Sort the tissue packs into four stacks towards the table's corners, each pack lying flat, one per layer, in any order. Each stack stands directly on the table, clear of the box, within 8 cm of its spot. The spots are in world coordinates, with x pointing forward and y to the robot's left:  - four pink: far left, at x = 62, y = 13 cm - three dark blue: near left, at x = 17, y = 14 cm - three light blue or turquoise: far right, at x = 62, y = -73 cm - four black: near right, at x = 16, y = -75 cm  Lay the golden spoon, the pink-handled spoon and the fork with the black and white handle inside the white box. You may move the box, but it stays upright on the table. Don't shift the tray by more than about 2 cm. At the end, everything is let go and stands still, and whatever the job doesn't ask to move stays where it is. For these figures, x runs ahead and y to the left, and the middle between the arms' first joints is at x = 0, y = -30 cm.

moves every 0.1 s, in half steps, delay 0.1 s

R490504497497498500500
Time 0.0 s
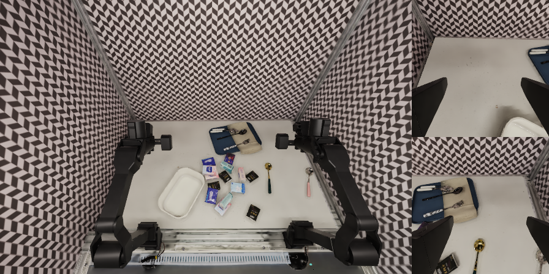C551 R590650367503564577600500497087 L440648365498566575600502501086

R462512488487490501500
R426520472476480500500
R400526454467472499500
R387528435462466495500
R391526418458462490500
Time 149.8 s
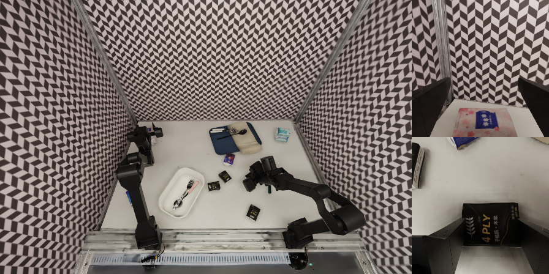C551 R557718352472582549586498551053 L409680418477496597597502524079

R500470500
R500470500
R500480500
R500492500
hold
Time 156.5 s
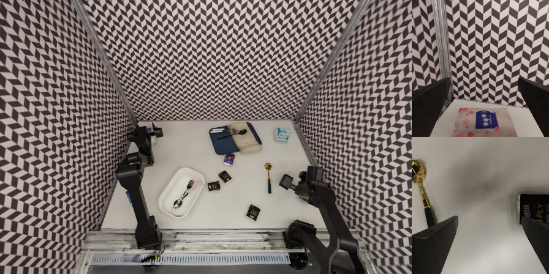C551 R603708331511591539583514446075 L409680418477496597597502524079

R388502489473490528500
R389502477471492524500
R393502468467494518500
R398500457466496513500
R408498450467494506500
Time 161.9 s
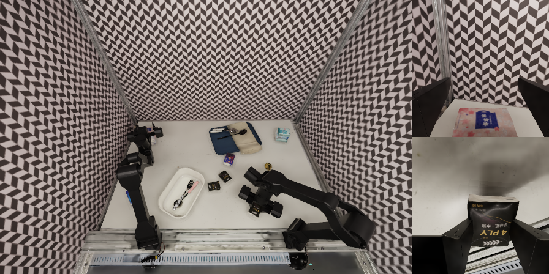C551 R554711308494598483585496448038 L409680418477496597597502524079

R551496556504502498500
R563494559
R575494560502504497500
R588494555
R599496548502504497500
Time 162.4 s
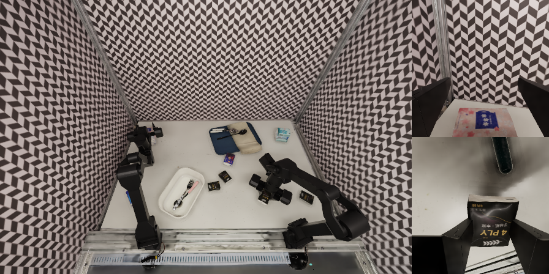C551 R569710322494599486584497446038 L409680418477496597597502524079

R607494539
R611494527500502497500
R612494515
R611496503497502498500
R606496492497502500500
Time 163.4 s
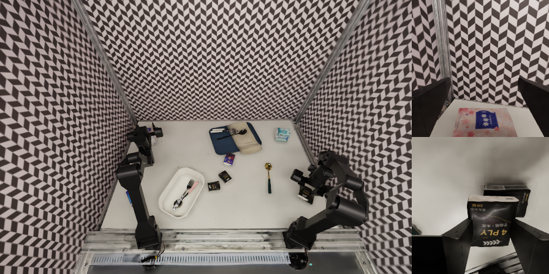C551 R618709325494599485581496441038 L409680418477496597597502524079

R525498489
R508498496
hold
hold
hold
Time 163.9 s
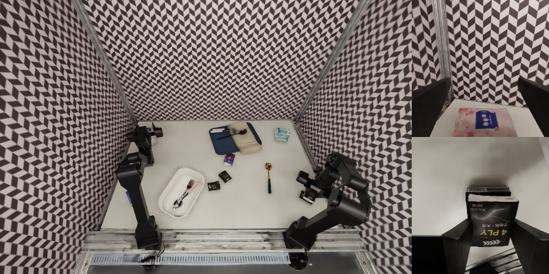C551 R622708323493598484581496441038 L409680418477496597597502524079

hold
R502512501
R502522501
R500524500
R500520500
R500514500
R500510500
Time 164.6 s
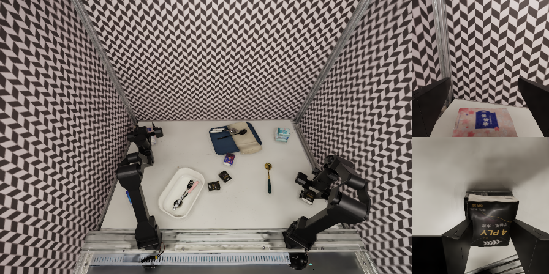C551 R622713323493598484581496441038 L409680418477496597597502524079

R500506500500500500529
R500502500500500500529
R500502500500500500516
hold
hold
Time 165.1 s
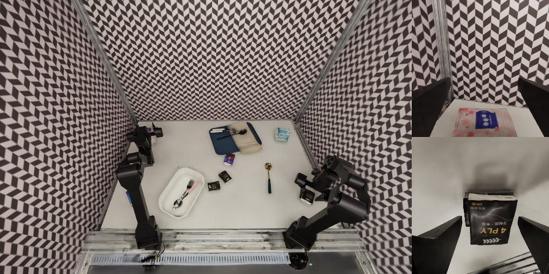C551 R622714323493598484581496441066 L409680418477496597597502524079

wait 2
R498488499
R500476500
R502470501
R501470498
R500470500500500500488
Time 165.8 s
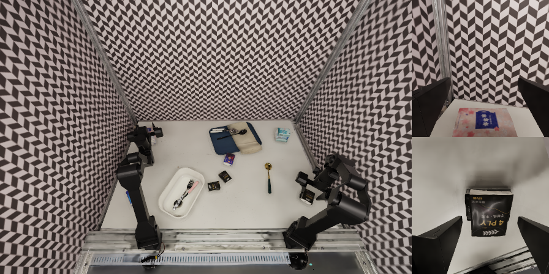C551 R622710323493598484581496441066 L409680418477496597597502524079

R498470499500500500488
R500470500
R500474500
R500484500
R498496499
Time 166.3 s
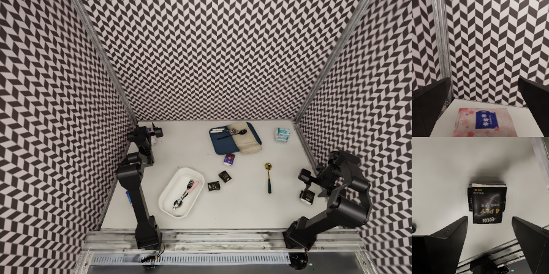C551 R622703323493598484581496441052 L409680418477496597597502524079

R500500500
hold
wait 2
R497500505500498500500
R482504519504492498500
R463508538507486493500
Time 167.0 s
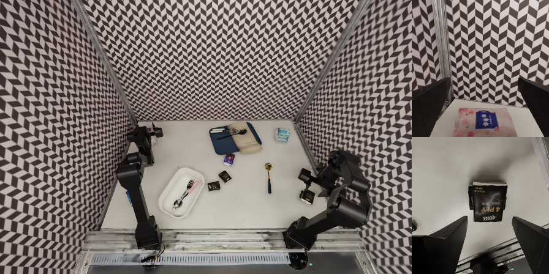C551 R622703323494598484582496443053 L409680418477496597597502524079

R444512551509478491500
R425514557511474491500
R410516558516470492500
R399516553517470493500
R393514544518470496500
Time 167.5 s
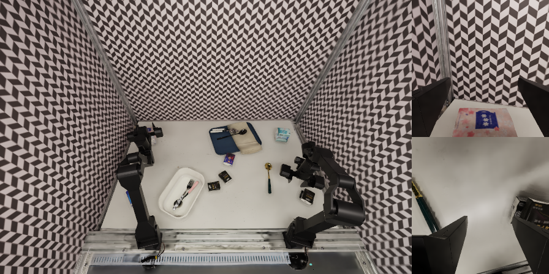C551 R604706336503600493592495461053 L409680418477496597597502524079

R395510531517472497500
R405508521516476499500
R426506511512482501500
R455506505506490502500
R483502503
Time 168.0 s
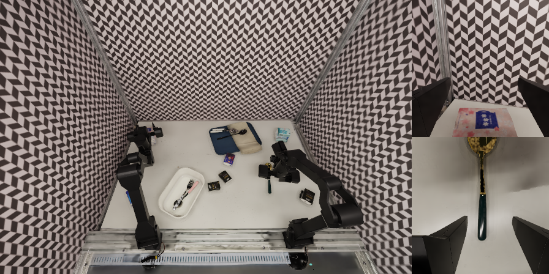C551 R582709342505600507598496480053 L409680418477496597597502524079

hold
hold
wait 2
R500512500500500500485
R500524500500500500485
R500530500500500500495
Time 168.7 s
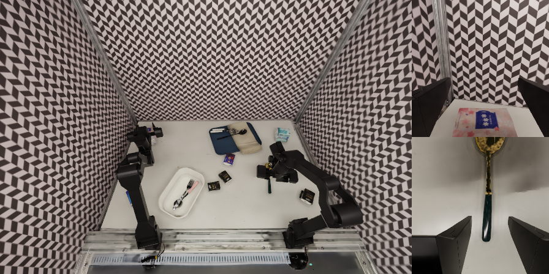C551 R581710342505600508598497481037 L409680418477496597597502524079

R500528503500500500506
R500526503
R500526503
R500520500
R500516500
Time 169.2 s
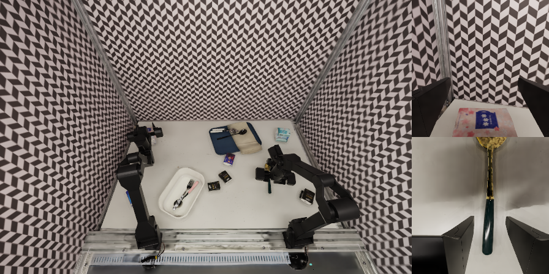C551 R581717343505600508598497481037 L409680418477496597597502524079

R500516503
R502512501
R500508500
R498510499
R500508500500500500463
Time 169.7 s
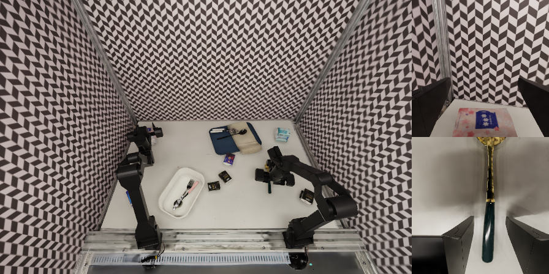C551 R581719343505600508598497481037 L409680418477496597597502524079

R500502500500500500463
R500500500500500500478
R500500500500500500491
R500500500500500500491
R500500500500500500491
R500488500
R500478500
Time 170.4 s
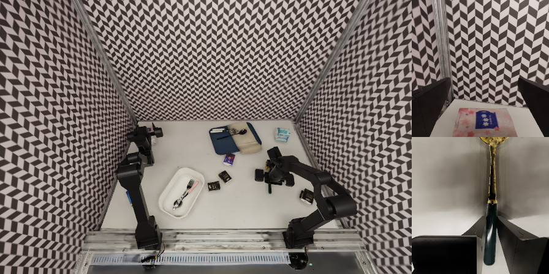C551 R581720343505600508598497481010 L409680418477496597597502524079

R500470500
R500470500
R500470500
R500480500
R500492500
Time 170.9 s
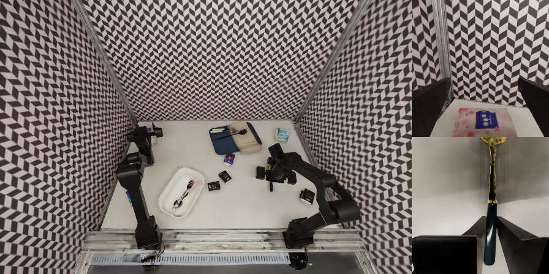C551 R581713343505600507598497481010 L409680418477496597597502524079

hold
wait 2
R498496503501496498491
R487492511501488498491
R474488523503476500491
R459484534503464500491
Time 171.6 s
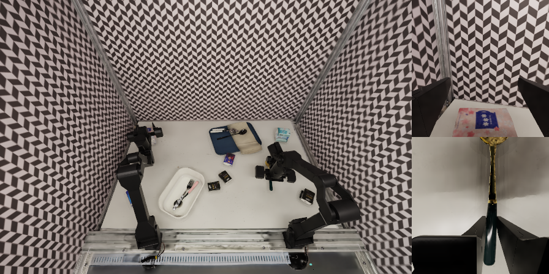C551 R579712344505600508599496486010 L409680418477496597597502524079

R443478543504454498491
R426476546505444496491
R410472547505434496491
R396472546507426497491
R384470543508422496491
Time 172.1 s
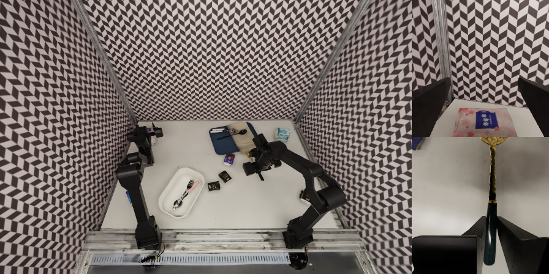C551 R562707355501599514594495533010 L409680418477496597597502524079

R371472534511418495491
R359474523511414495491
R354476509511412495491
R349478496512412496491
R346480482513412495491
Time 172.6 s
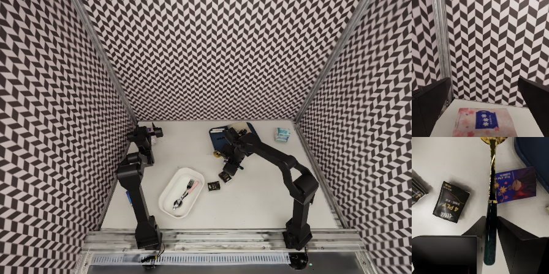C551 R529701361491598519548487587010 L409680418477496597597502524079

R348482469515412496491
R356488457515416496491
R364490446514420498491
R375492438514426498491
R391494435514432498491
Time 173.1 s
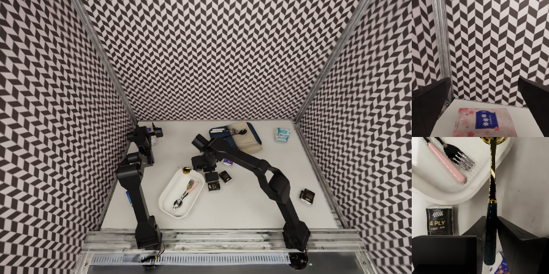C551 R494698352478596519477476594010 L409680418477496597597502524079

R406496436513440499491
R422498440510448500491
R439498452508460499491
R458500463507470500491
R475502477504482501491
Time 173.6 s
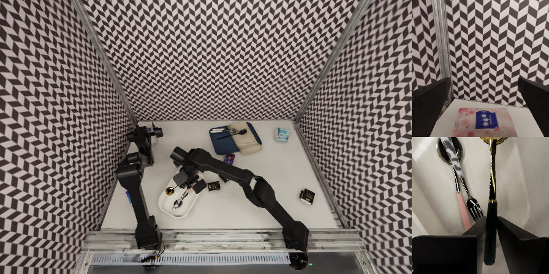C551 R474698338471594515438469572010 L409680418477496597597502524079

R491502491501494498491
hold
hold
hold
hold
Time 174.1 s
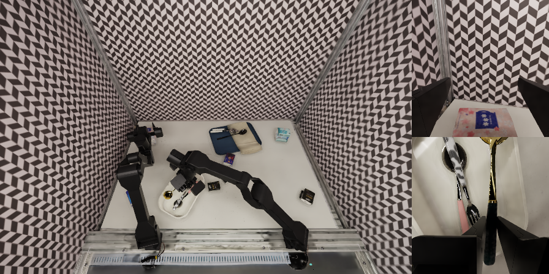C551 R472698336470594514434469568010 L409680418477496597597502524079

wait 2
R500514500
R500526503498500496491
R500530500497500493491
R498528499497500493491
R500528500
R499530502
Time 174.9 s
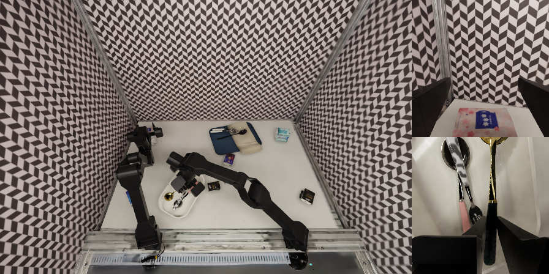C551 R472704336474596513433472569010 L409680418477496597597502524079

R499518502
R499516502498500499491
R500522500496500495491
R500530500496500495491
R498528499
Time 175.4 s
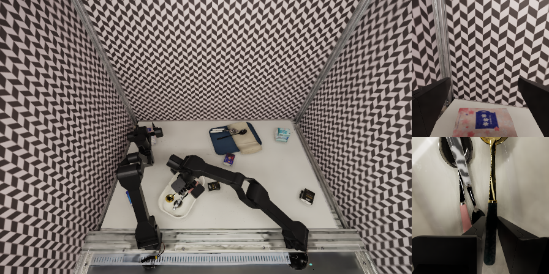C551 R472710336476596511432475569010 L409680418477496597597502524079

R498524499
R498522499
R499512502
R499508502
R500504500500500500521
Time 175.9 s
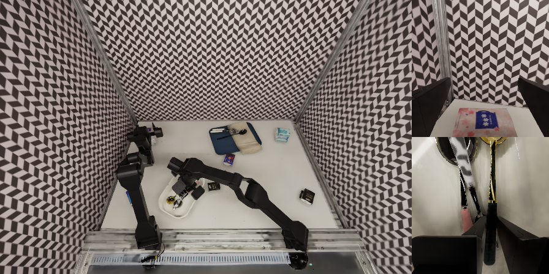C551 R472715336477597511432476569010 L409680418477496597597502524079

R500502500500500500521
R500500500500500500519
hold
hold
hold
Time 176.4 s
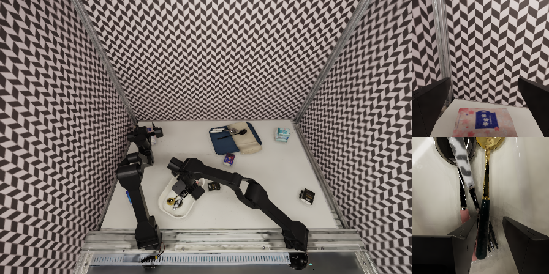C551 R472715336477597511432476569030 L409680418477496597597502524079

hold
R501488498
R501476498
R500468500
R500468500
R500470500500500503500
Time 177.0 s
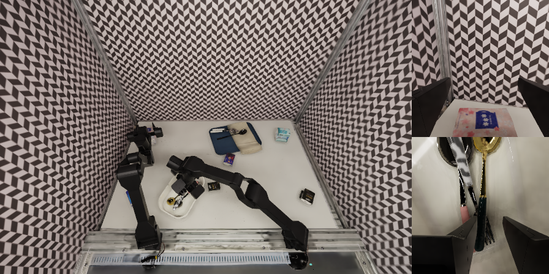C551 R472711336476597511432475569030 L409680418477496597597502524079

R502472501502500504500
R500470500503500507500
R501470498504500508500
R500470500504500508500
R500470500504500505500
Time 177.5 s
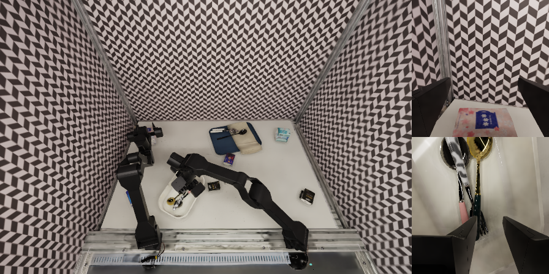C551 R472704336472595513433471569030 L409680418477496597597502524079

R502468501504500505540
R502470501504500505540
R500470500503500507540
R500470500503500507520
R501468498501500506506
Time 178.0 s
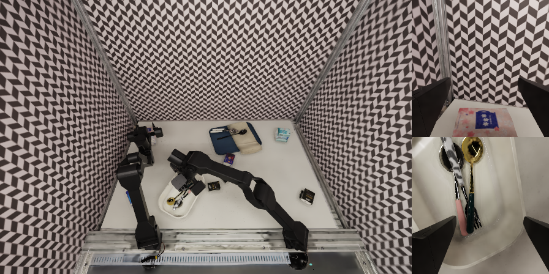C551 R472696336468593516435466568084 L409680418477496597597502524079

R501470498502500504500
R501470498504500505500
R500472500504500505500
R500484500
R500496500
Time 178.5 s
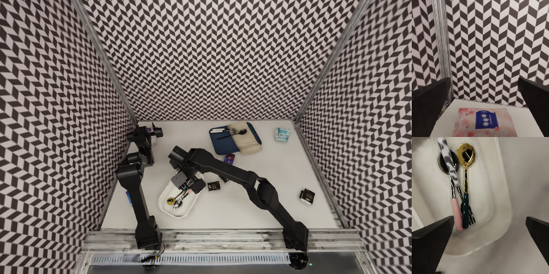C551 R471690336464591518437462567085 L409680418477496597597502524079

hold
hold
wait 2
R511506508500502497500
R545524527498508486500
R593548549497516473500
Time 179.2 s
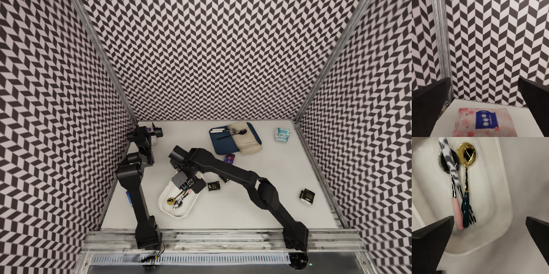C551 R473690337465592518437463568085 L409680418477496597597502524079

R635564562497524463500
R660570557494526457500
R669566546491524457500
R661556528491522461500
R633542513491516467500
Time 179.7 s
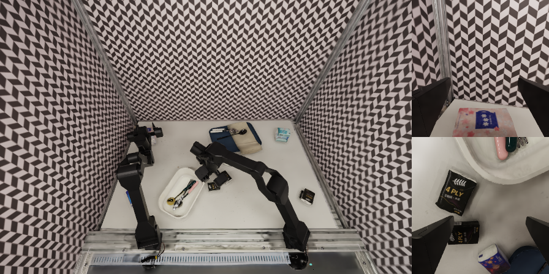C551 R509704349500599516443487581085 L409680418477496597597502524079

R584524503493510478500
R533508499499504492500
R506500499
hold
hold
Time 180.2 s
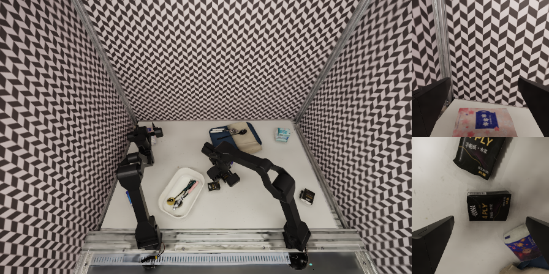C551 R524708350513598513447496584085 L409680418477496597597502524079

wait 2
R500510500
R502524504497498500500
R502530504
R503530502500498500500
R503528502
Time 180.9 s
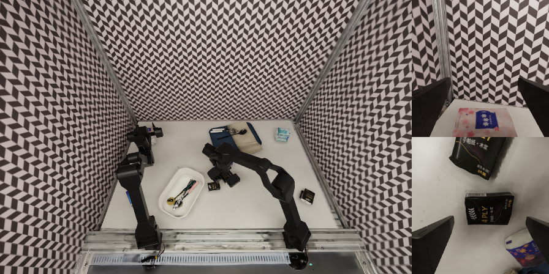C551 R525712350512598512446496584085 L409680418477496597597502524079

R502526501
R502518501
R502516501
R503518502
R502514501
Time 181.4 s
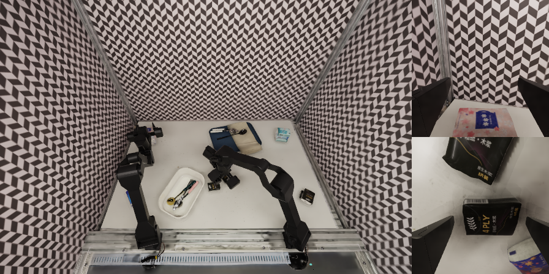C551 R525717350512598513446496584085 L409680418477496597597502524079

R502510501
R502510501
R502506501500500500467
R500504500500500500467
R498502499500500500481
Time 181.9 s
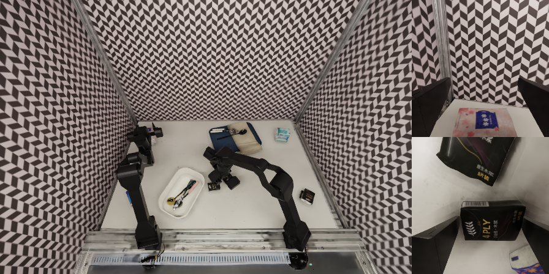C551 R525719351512598513446496584061 L409680418477496597597502524079

hold
hold
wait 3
R503488500
R502476501
R500470500
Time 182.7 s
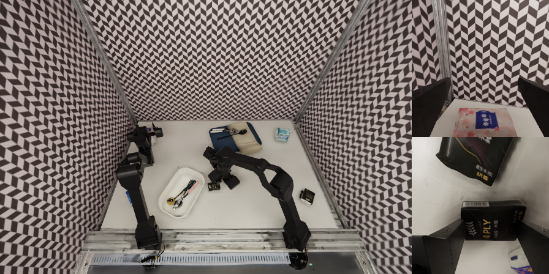C551 R525718351512598513446496584053 L409680418477496597597502524079

R498468499
R500468500
R500480500
R500492500
hold
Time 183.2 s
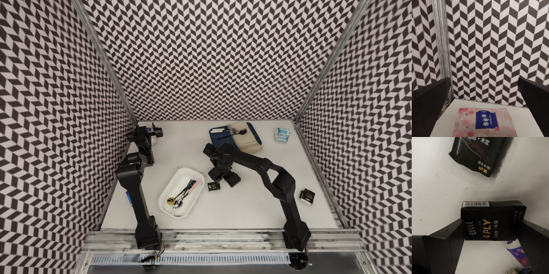C551 R525712351512598513446496584053 L409680418477496597597502524079

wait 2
R508498503
R531496515500508500500
R564490528500518500500
R599484536500526500500
R629482535498534499500
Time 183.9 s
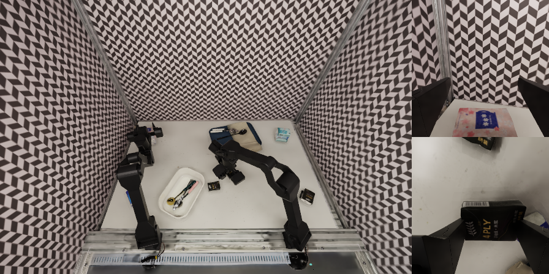C551 R534710354513598512453496588053 L409680418477496597597502524079

R653480530498540499500
R668480519500544500500
R679482500500548500500
R686484480500552500500
R682486457500554500500
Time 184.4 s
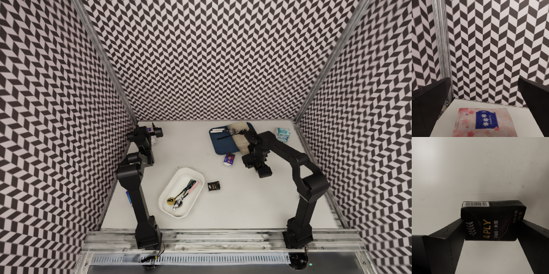C551 R574705358517598505489496599053 L409680418477496597597502524079

R671490435500554500500
R653494419500552500500
R632498410500550500500
R609500405500546500500
R586504406500542500500
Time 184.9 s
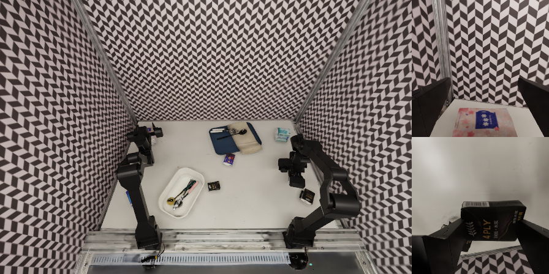C551 R611703339517598498534496594053 L409680418477496597597502524079

R566506414500538500500
R546506428500530500500
R530504448500522500500
R516504467500512500500
R506502487
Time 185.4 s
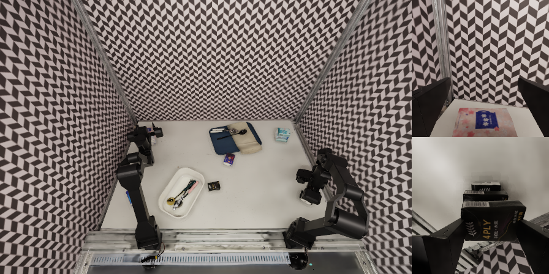C551 R624703321516598493558496582053 L409680418477496597597502523079

hold
hold
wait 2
R500510500
R500522500
R500524500
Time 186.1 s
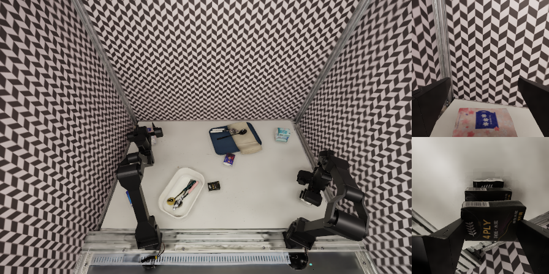C551 R624705320516598493558496581053 L409680418477496597597502523079

R500520500
R500514500
R500510500
R500504500500500500530
R500502500498500499530
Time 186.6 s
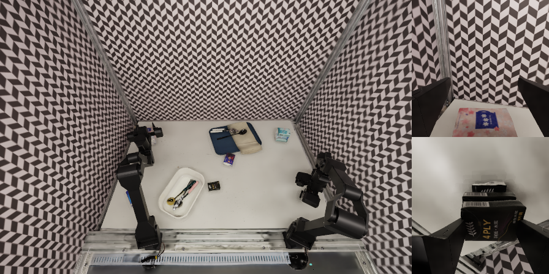C551 R624709320516598493558496581059 L409680418477496597597502523079

R500502500498500499516
hold
hold
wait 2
R500488500
R500476500
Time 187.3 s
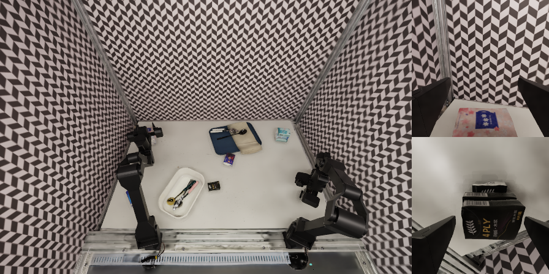C551 R624709321517598493558496581081 L409680418477496597597502524079

R502470501
R498470499
R498470499502500501494
R500470500502500501494
R500470500
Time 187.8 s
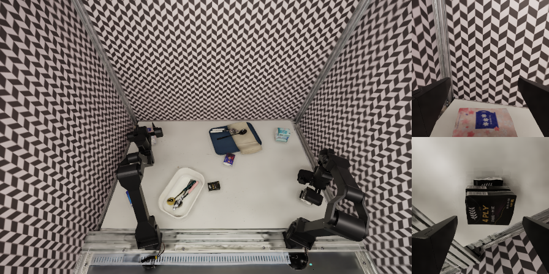C551 R624702320516598493558496581075 L409680418477496597597502524079

R500474500
R498486499
hold
hold
hold
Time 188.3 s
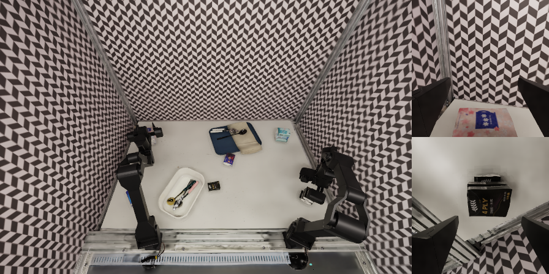C551 R625698320516598493558496581074 L409680418477496597597502524079

hold
R497500508
R485502524503496502500
R468506546508488506500
R445508567511482508500
R425510582514478512500
R399512590516474516500
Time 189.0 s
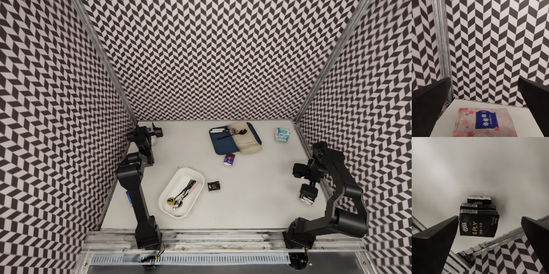C551 R617699331513599500551494586074 L409680418477496597597502523079

R374514592516470519500
R349514585514468522500
R330514571511466525500
R311514552510464527500
R299514527505462528500
